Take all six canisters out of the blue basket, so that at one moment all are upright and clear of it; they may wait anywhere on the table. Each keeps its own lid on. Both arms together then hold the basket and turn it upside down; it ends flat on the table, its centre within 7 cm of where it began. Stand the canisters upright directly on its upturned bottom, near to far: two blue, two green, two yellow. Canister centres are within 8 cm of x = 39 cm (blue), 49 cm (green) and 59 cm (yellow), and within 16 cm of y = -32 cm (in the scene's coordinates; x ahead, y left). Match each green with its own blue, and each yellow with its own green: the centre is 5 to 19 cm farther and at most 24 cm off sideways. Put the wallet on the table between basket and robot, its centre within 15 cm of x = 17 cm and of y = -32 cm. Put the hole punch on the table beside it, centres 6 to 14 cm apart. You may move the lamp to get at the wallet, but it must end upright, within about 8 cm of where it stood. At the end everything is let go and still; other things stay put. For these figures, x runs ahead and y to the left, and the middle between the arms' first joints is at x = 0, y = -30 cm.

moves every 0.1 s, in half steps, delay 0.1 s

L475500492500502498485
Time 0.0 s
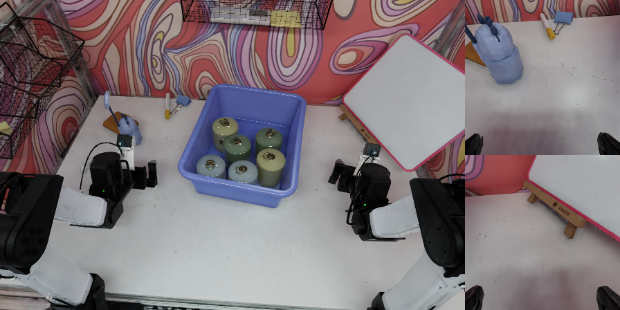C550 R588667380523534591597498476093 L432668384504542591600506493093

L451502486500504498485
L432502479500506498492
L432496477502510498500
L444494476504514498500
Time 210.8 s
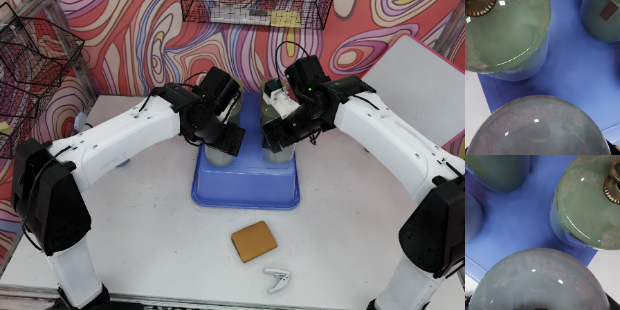C550 R528637376473587542584500555079 L494640378521585548591501459080

R488486507515498511490 L507500510510496493490
R488480507517498511490 L505500508508496495490
R488486505513498509490 L504500506506498496490
R490490503513498509490 L504498506
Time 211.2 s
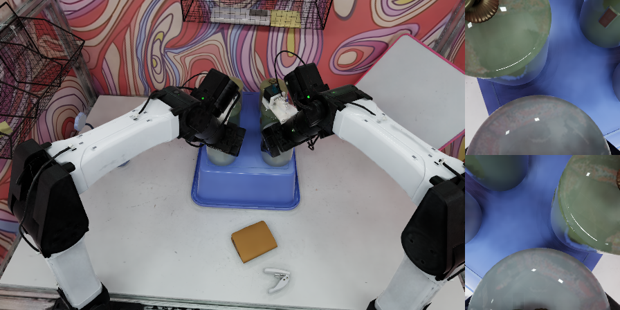C550 R528639377472585544583499555079 L494640379522584550591501459080

R490494501511498507490 L504498506
R492498499509498507490 L502498504
R494496496506498506490 L502498504
R494496496504498504490 L502498504
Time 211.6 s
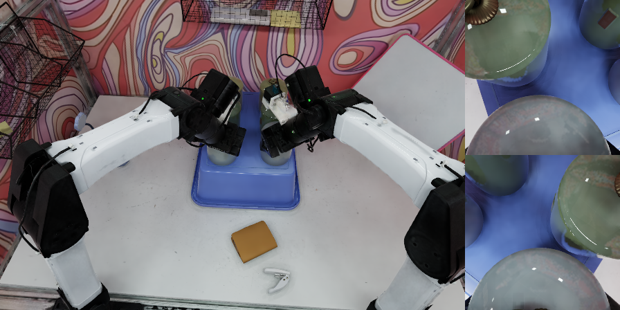C550 R528640378470583546583499555079 L494640379523583551591500459080

R494496494 L502498504
R496496494
R496496494
R496496494
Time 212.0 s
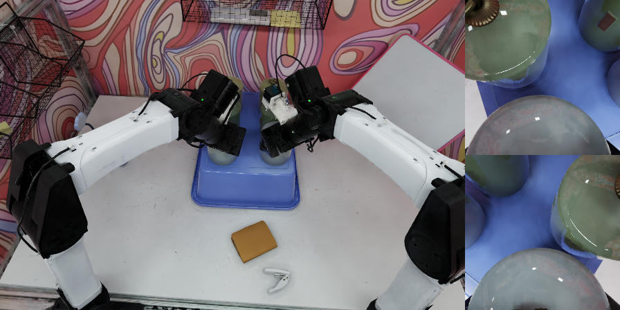C550 R527640378470583547583499555079 L494640379523583552591500460080

R496496494
R496496494
R496496496
R498496496
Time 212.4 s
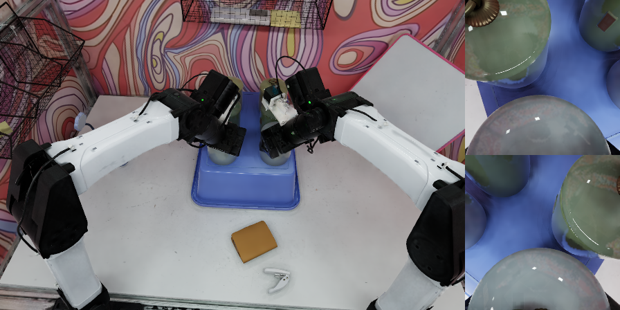C550 R527640378470583547583499555079 L494640379523582552591500460080

R498496498
hold
hold
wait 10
R500498502500500502515 L500500500500500500515
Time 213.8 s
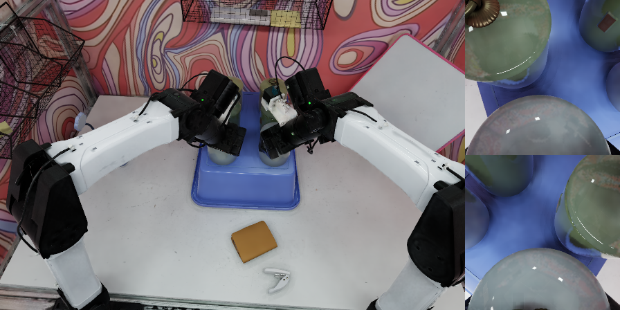C550 R527640377469583547583499556079 L494640379523582552592500460080

R500498502500500500515 L500500500500500500515
R500500502500500500512 L500500500500500500512
R502510500 L498504494
R502516500 L497506492
